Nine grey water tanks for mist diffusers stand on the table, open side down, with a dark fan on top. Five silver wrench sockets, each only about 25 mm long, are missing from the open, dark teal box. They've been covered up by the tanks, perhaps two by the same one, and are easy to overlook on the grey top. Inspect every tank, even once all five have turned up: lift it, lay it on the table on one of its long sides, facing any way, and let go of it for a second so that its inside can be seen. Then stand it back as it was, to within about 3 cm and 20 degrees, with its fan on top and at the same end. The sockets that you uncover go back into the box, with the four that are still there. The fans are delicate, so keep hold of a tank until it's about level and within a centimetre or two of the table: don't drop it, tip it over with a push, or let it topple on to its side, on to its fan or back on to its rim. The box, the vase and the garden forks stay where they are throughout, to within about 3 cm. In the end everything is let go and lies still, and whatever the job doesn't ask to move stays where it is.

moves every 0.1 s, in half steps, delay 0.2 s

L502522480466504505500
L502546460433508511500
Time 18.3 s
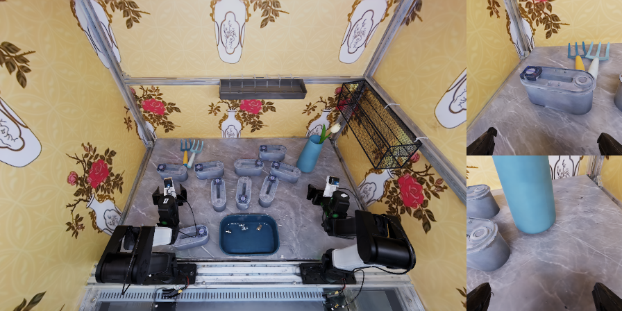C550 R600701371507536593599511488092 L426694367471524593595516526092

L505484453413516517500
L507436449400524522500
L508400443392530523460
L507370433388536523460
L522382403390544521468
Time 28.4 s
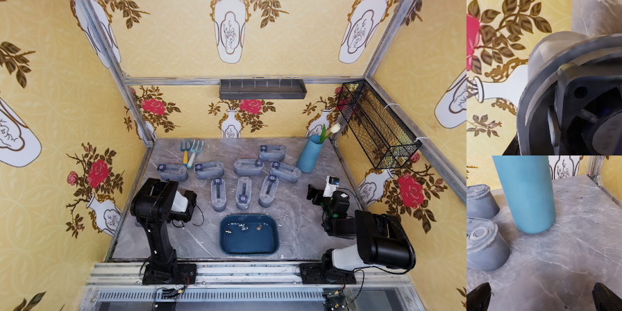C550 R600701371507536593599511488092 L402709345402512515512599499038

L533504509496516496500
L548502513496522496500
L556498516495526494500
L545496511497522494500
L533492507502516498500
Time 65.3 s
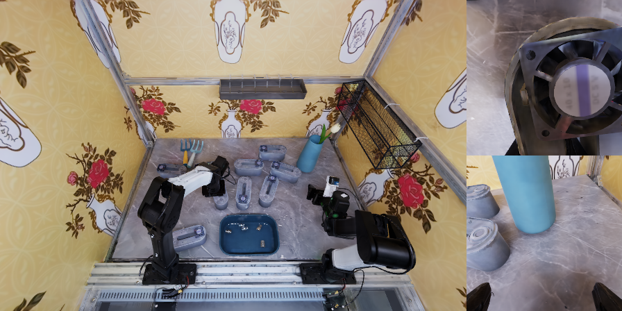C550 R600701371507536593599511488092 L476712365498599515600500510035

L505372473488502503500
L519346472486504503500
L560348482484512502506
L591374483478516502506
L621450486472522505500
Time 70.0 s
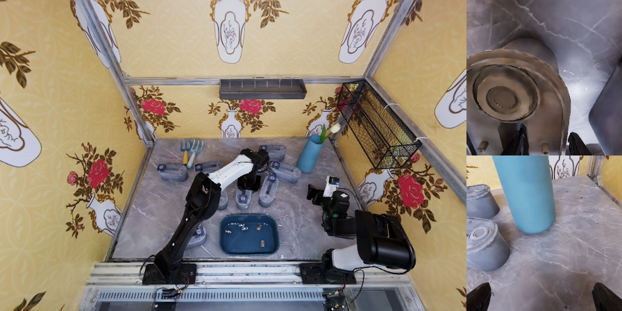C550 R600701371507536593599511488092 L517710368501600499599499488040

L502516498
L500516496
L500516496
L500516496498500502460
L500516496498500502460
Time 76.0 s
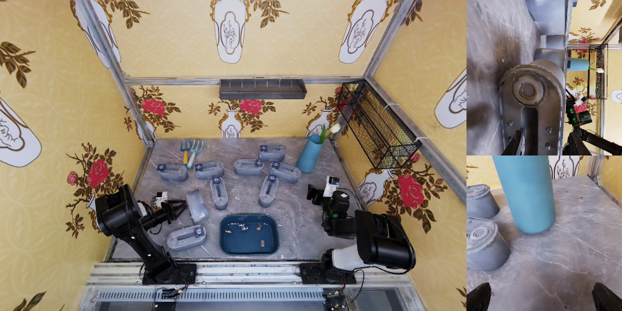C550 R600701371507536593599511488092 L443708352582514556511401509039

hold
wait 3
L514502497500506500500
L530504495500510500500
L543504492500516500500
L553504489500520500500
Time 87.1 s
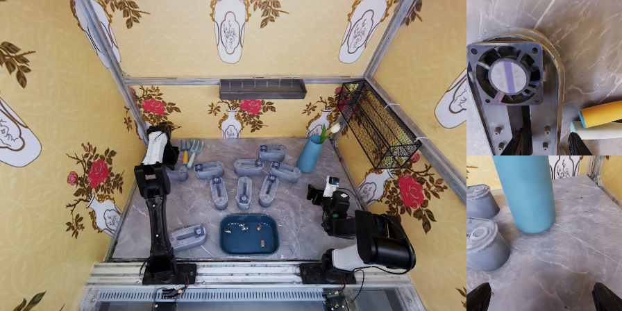C550 R600701371507536593599511488092 L421706406500600504513496599040

L502558500492496499500
L502546500492496499500
L500536502494496499500
L502532500494496499500
L502526500494496499500
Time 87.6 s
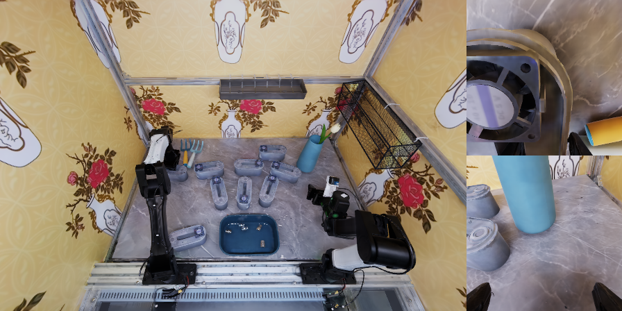C550 R600701371507536593599511488092 L421711406500600502512498599040

L500524500494496501460
L502524500494496501460
L502522500496498500478
L500522500496498500478
L500522500498498500478
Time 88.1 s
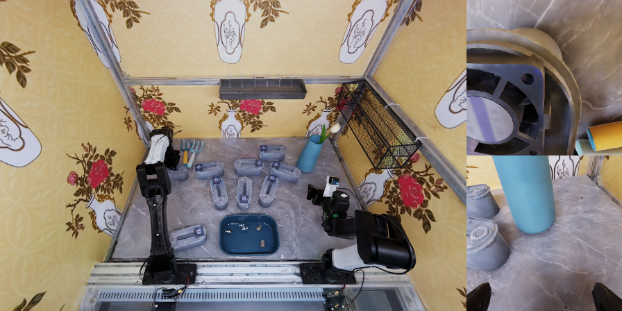C550 R600701371507536593599511488092 L421711406501600501512499599023

L501496494496498500490
L503472486494498499490
L503426490504498502490
L501378494516500502490
L516362460514504501490
L531346427510508497490
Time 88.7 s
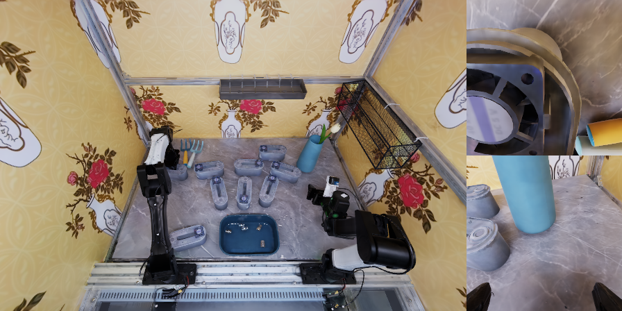C550 R600701371507536593599511488092 L421709405501600500511500599023

L551366388510520481490
L563404371515532466490
L562442375523542447490
L557458406540548434490
L538462436557544430490
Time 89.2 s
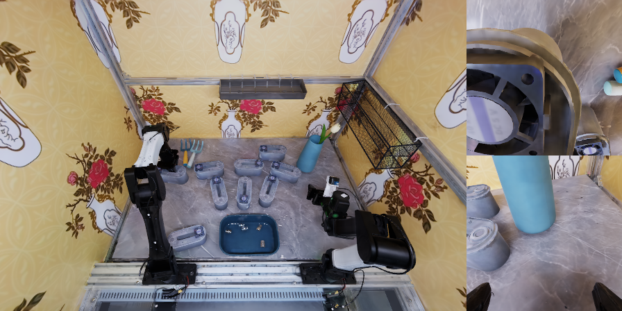C550 R600701371507536593599511488092 L431691380519598499523496597023

L531460445567542431490
L531454453580538438490
L534448458590536441490
L532450461601530450490
L528454463606524455490
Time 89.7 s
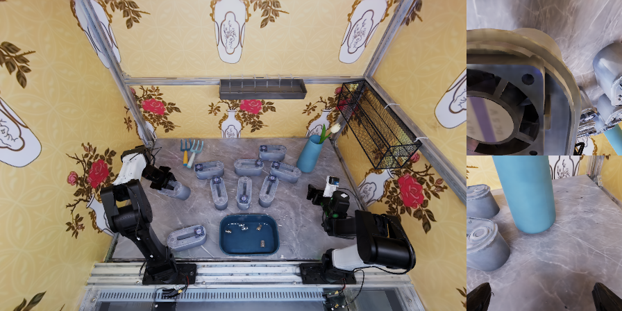C550 R600701371507536593599511488092 L434691364555582517529462588023

L523464468613518466490
L517472472620514474490
L510492483621510482490
L503506494621506488490
L499518506608504493490
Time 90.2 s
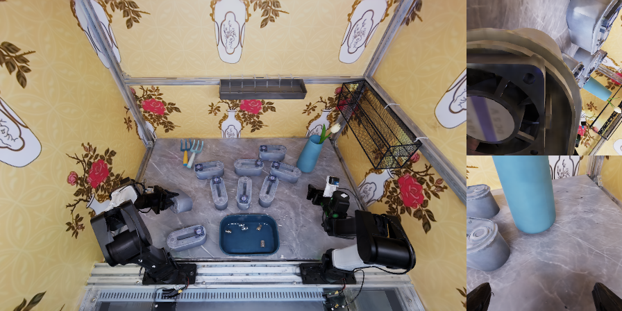C550 R600701371507536593599511488092 L438694351573549548517419556023

L495522513596504496490
L494520517578504500490
L491518513566502499490
L493512511548500501490
L494516505530498501490
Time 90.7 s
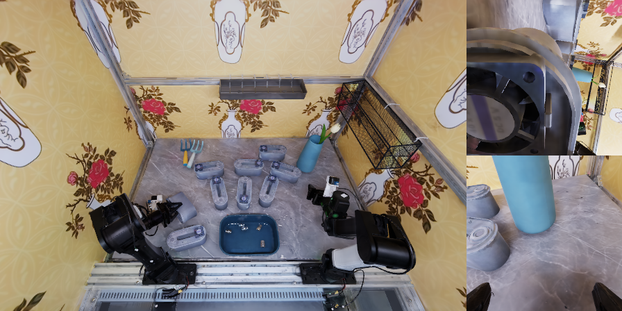C550 R600701371507536593599511488092 L440705349577520561509403520023

L498518500517498504490
L498520496506498503490
L498516496
L497514494
L497512494497498506517
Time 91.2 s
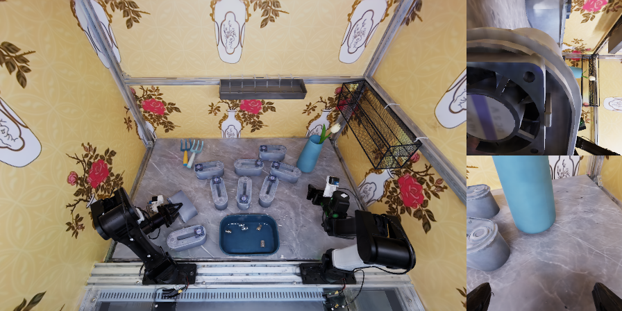C550 R600701371507536593599511488092 L439707350577509563506400508023

L497514494497498506517
L497514494497498506516
L498504496
L498506496
L500506496
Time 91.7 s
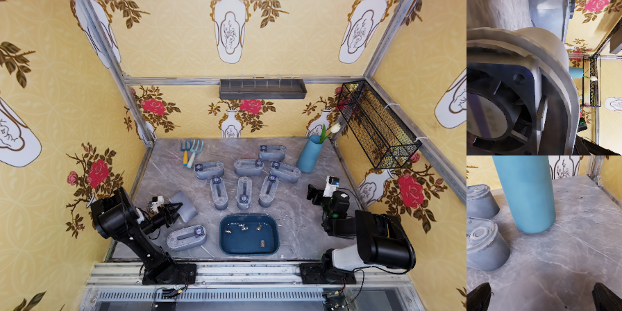C550 R600701371507536593599511488092 L439708350577511563507401509039

L483504492498490504500
L465500487498480502500
L450496485498474502500
L448492487500472504500
L459490492500480504500
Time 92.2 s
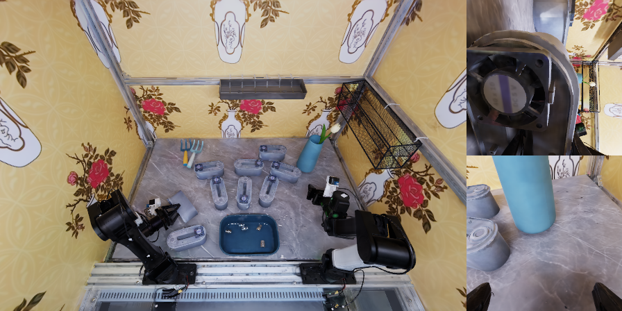C550 R600701371507536593599511488092 L435709348570511570505401511039

L469486495504486504500
L480482504508492503500
L488480505510496501500
L495478507510500501500
L495478507510500501500
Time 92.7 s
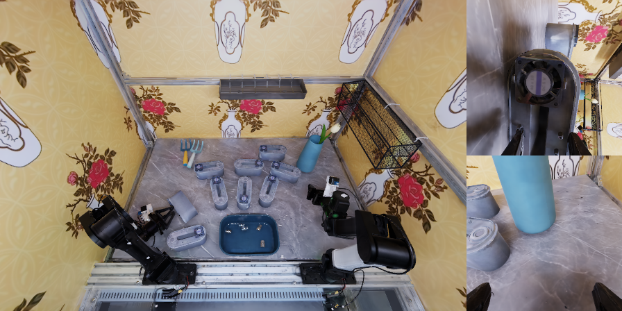C550 R600701371507536593599511488092 L429710345562516577506401515039

L495478507510500501500
L493478509510500501500
L493480509510500501500
L495482507508500499500
L497486506508500497500
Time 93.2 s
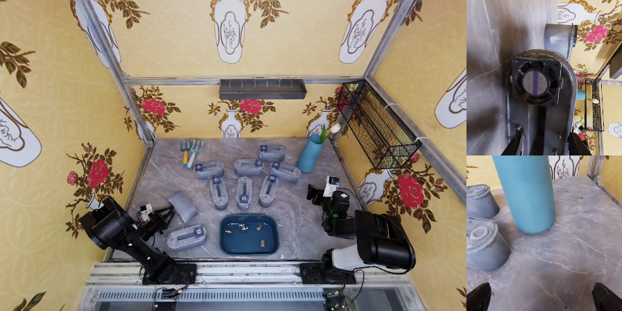C550 R600701371507536593599511488092 L429709346562516577507401514039

L496488504506500497500
L498492502
hold
hold
L504502498
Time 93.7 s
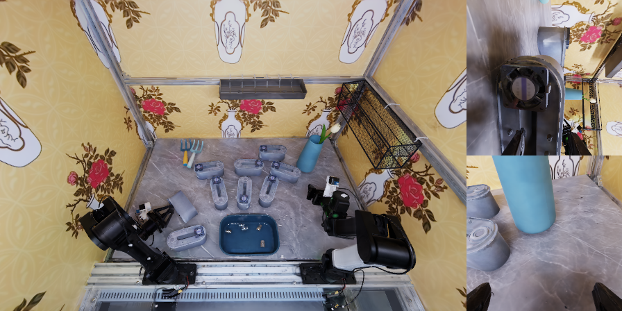C550 R600701371507536593599511488092 L428707347562512578507401510039

hold
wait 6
L516502498500506500500
L530502501500512500500
L544500502500520500500
L552500501498524500500
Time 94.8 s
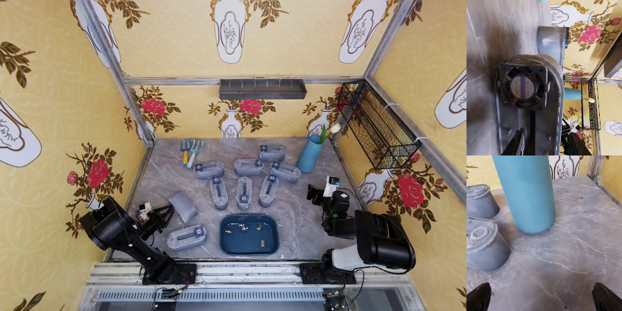C550 R600701371507536593599511488092 L429707346563512577506401510039

L552498501498524500500
L549498503500524500500
L541498506500522502500
L533498509500518502500
L521498512500514502500
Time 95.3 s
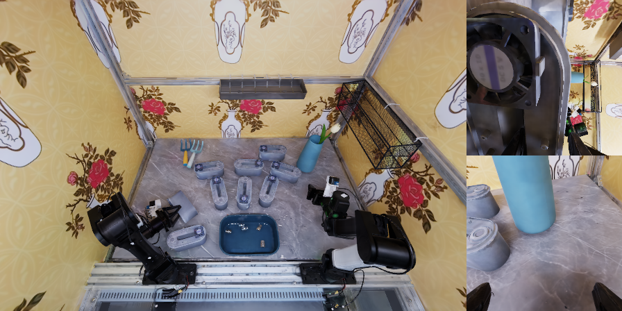C550 R600701371507536593599511488092 L441707346575512565508401509039

L514500515500512500500
L505500514500508500500
L501500510
L502502504498502498461
L502502502496502498461
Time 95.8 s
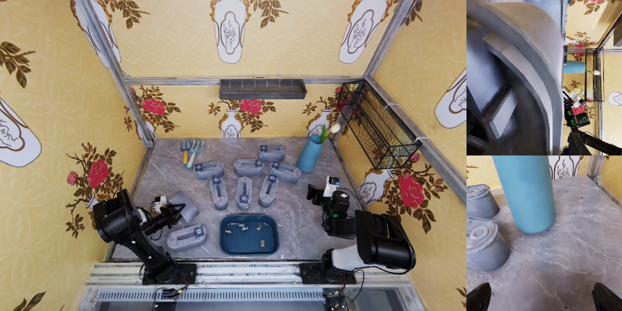C550 R600701371507536593599511488092 L443707348579512560510401508031

L502504502498502498478
L502504502496502498478
L500502504498502500478
L504484498481502496490
L507464493465502491490
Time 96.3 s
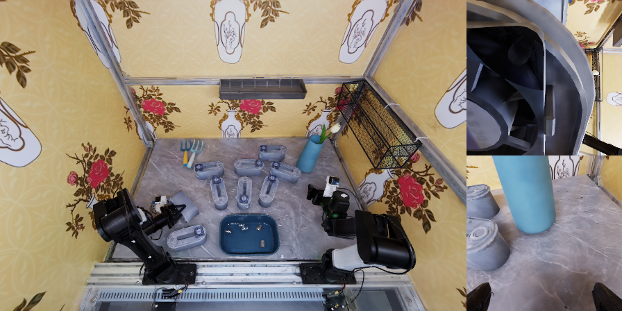C550 R600701371507536593599511488092 L444707348579512560508401509023

L498432516439504498490
L488406539418508504490
L476396557405506514490
L471404553396500521490
L475420535388490525490
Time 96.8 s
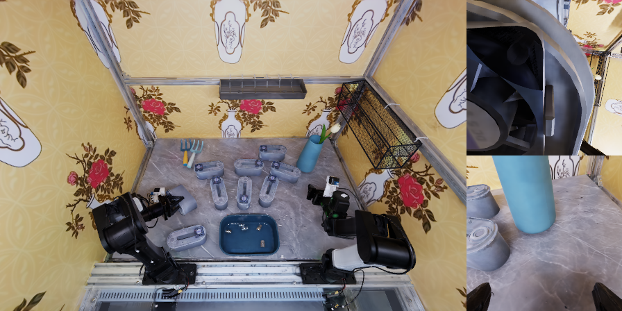C550 R600701371507536593599511488092 L440692358581530550515406532023

L476430523384484530490
L469438527389476537490
L459440536398470544490
L453494549411464553490
L447550556420458560490
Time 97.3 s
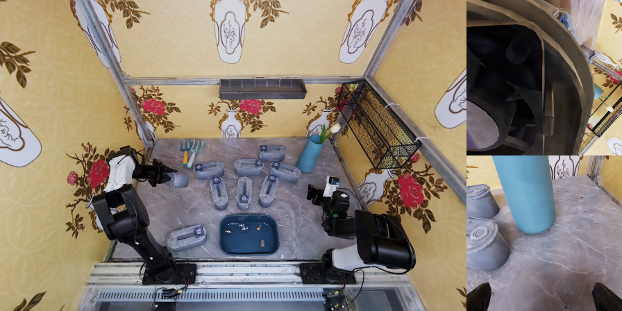C550 R600701371507536593599511488092 L435671375568568529530439573023

L445604554424450564490
L438622561433446571490
L437624569449444573490
L436620579463446576490
L443606574476454563490
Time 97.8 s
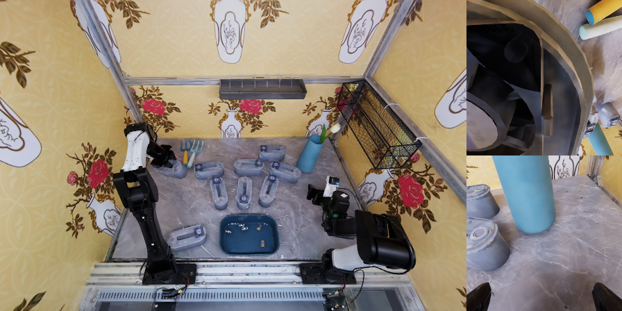C550 R600701371507536593599511488092 L430686392535594507527483595023

L449596571485464552490
L458574544491474535490
L466556526494484523490
L470536501494488517490
L474526497495490513490
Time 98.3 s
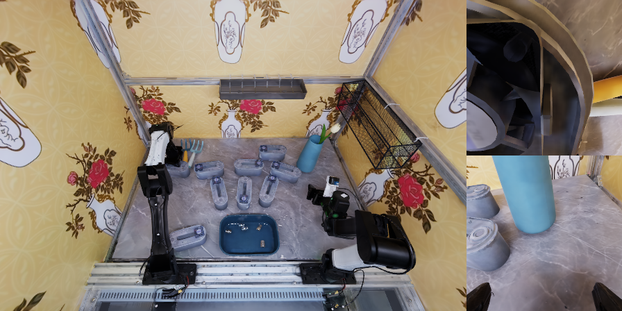C550 R600701371507536593599511488092 L428705405512599500515498599023

L475522494497492512490
L477514494497492510490
L478502498499492512490
L476488502503494512490
L478488502503494512490
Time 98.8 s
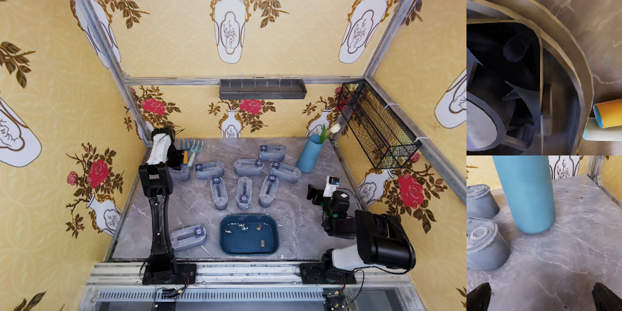C550 R600701371507536593599511488092 L427710405511599497514501599023

L478488502503494512490
L480488500501494510490
L486488497501496506490
L490488497
L494488499
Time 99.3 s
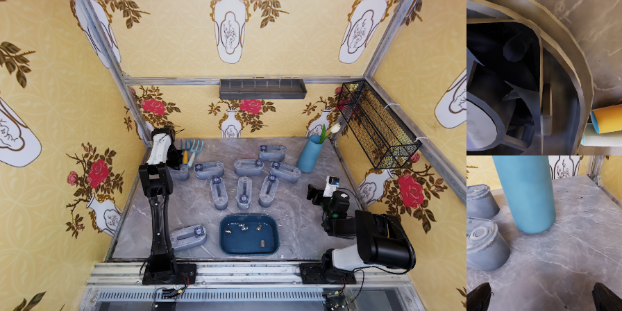C550 R600701371507536593599511488092 L426710405507600498512501599023

L496488498
L498488498
L500488500
L500490500
L500494502
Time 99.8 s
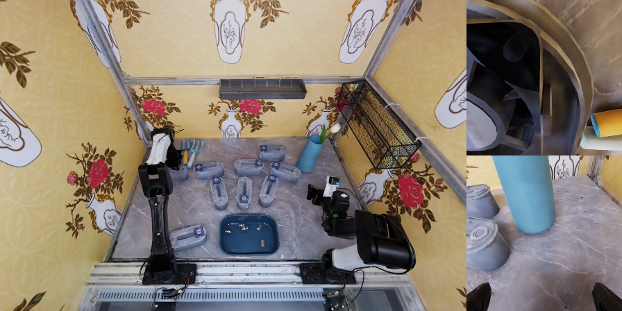C550 R600701371507536593599511488092 L425710405506600498511502599023

hold
hold
hold
L502504500
L502504500
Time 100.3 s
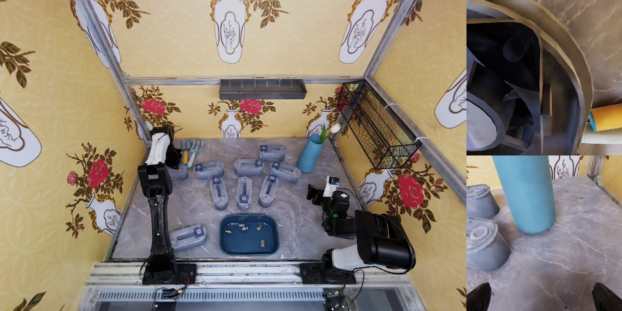C550 R600701371507537593599511488092 L424709405506600499511501599023

L502504500
L502504500
L502504500
L502504500
L502504500
R488520477471504513500 L500514504502500500490
R477538454444506526500 L501524508
R453500450429508535500 L502526504
R433472451420512540500 L502520502502500500490
R411478451411512539460 L502512500502500500514
R400492446403514536460 L502512502500500500513
R399518438396520525467 L502490496496500500512
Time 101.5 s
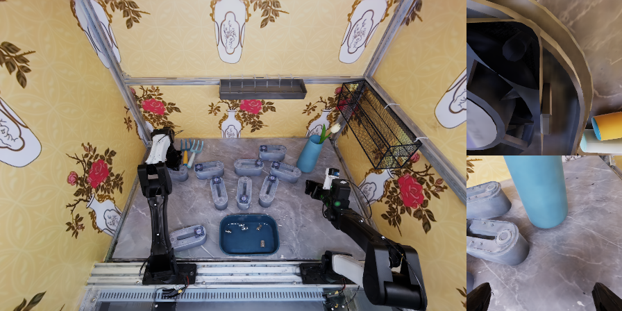C550 R590689372499557582596524485074 L424711405506600499511500599023

R407538431391524513487 L503468488494500499500
R405542431393526495493 L501444492502504500500
R401526436400526482500 L499442494506506501500
R391518455421520472500 L500434462504528504500
R388518469436514468500 L500410440507550505500
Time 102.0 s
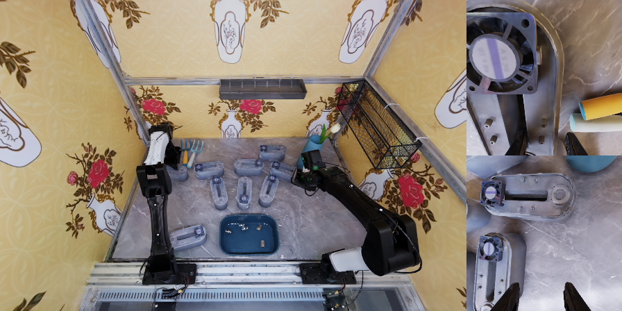C550 R563688371493591540592521468041 L424704405506600503512497599035

R425536475459508474500 L498398418513570511500
R462548484476506480500 L496398418523582514500
R506544479484506483500 L494422416524588518500
R520534484488506485500 L493438426524590520500
R521526486491504487500 L491456431523590524500
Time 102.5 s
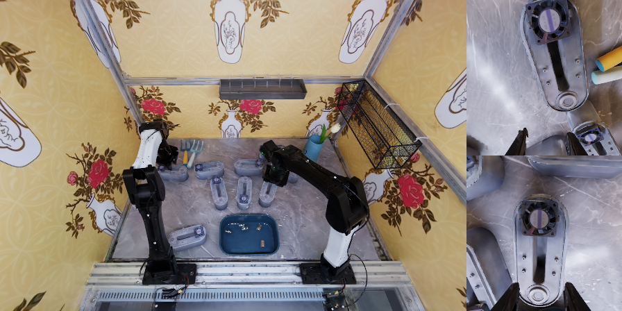C550 R543693372501598519593505465041 L426683387505599509546490588035

R521522486493504489500 L491468431523590528500
R519520486493502489500 L490484425523588530500
R519518486493502489500 L490492421526586534500
R519514488493502489500 L490518425524578534500
R519514488493502489500 L491540431523572532500
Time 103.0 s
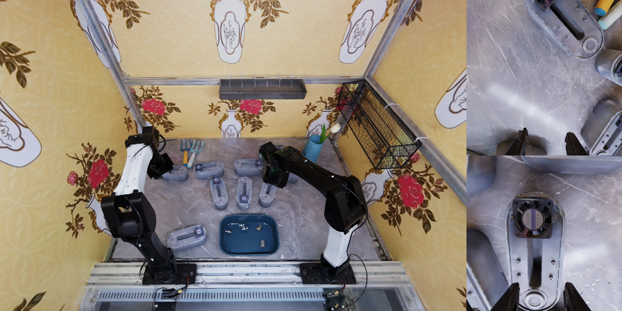C550 R544695372503598518593504464041 L426675363500598522587489547035

R517514486493502491500 L490556457517554526500
R513510489493502493500 L490562479512538519500
R509506491495502494500 L490550501507524513500
R504502496 L492544505505516510500
L493526513505510508500
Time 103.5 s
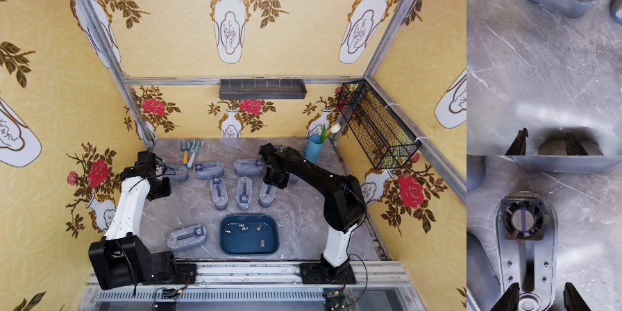C550 R546697370507599516593499463041 L426684350497596527597496522035

L493514515507506505500
L492506519507504505500
L494506517504502504500
L493508515
L493508513
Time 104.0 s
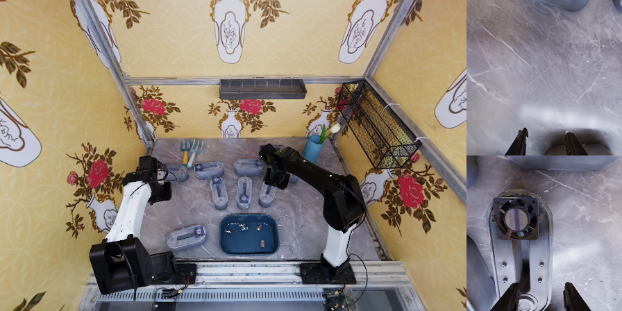C550 R546697370508599515593498463041 L426686349497596529598498519035

L495510511
L497510506
L498508504
L500506502
hold
